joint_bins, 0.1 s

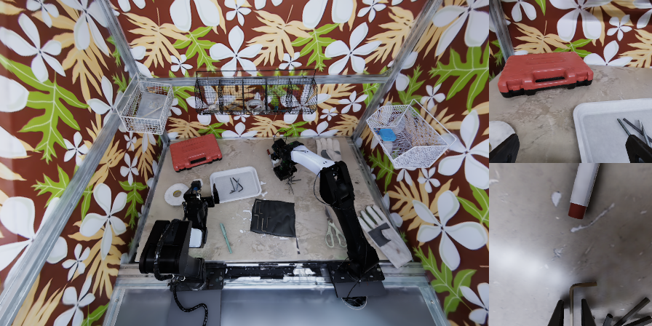R joints 25 142 121 -66 -1 1, 444 -96 13, 5 1 -100, 40 -92 1, 13. L joints -5 85 8 67 -6 -3, 345 290 125, 98 1 -18, 2 -100 3, 94. Camera -118 114 892, 61 -1 -79, -5 -100 -2

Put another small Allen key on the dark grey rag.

127 128 128 128 127 128 35 128 128 128 128 128 128 255
